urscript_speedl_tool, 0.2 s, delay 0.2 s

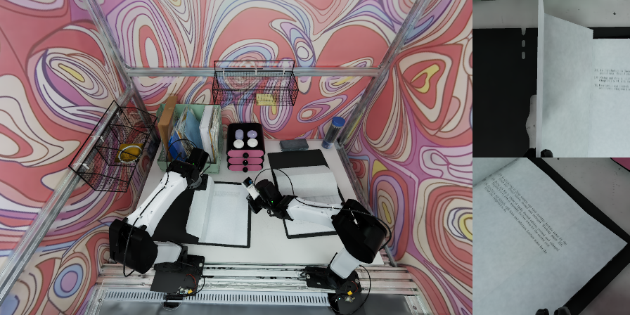R 42 817 424, -52 69 51, 71 1 70, 2. L -188 723 444, -11 92 38, 99 15 -7, 1. Camera 891, -2 77 63, 100 2 0

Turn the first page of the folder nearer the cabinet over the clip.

speedl(in_tool([0.022, -0.107, 0.052, 0.20, 0.01, -0.17]), a=5) # right
rq_move(252) # right
speedl(in_tool([-0.002, -0.011, 0.001, -0.01, -0.01, -0.04]), a=5) # left
rq_move(253) # left
